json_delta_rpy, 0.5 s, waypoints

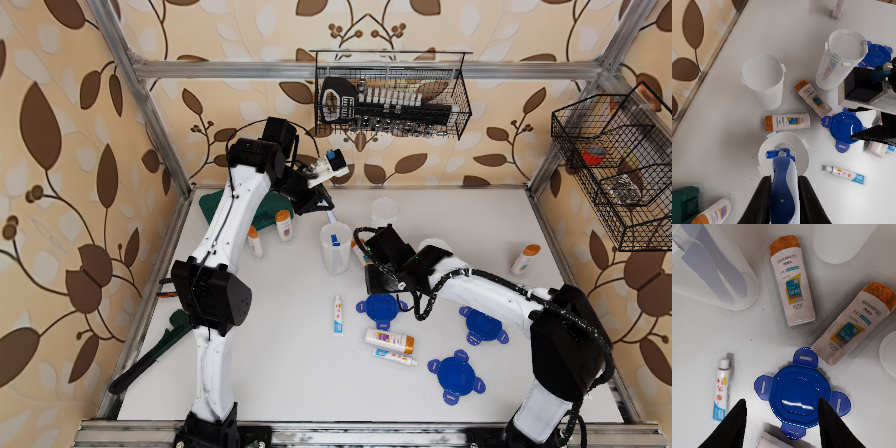R 335 -34 106, 44 20 -87, 17 -98 -14, 52. L 441 89 268, 20 -64 -74, -95 -31 1, 19. Camera -119 61 887, 63 1 -78, 0 -100 -1

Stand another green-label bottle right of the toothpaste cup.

{"right": {"position": {"x": 35.6, "y": -34.1, "z": -36.8}, "rotation": {"roll": -9.5, "pitch": 10.4, "yaw": -38.8}, "grip": 0.63}, "left": {"position": {"x": 1.3, "y": -0.4, "z": 0.7}, "rotation": {"roll": -0.1, "pitch": -0.3, "yaw": 0.0}, "grip": 0.13}}
